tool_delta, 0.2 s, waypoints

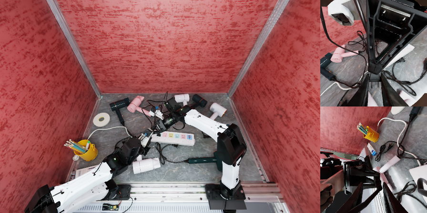R -42 679 358, -82 49 -31, 25 78 57, 42. L -66 707 336, 44 45 77, 80 19 -57, 26. Camera 877, 0 78 62, 100 0 0

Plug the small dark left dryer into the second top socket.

R497507504499499502500 L506502499498503500474
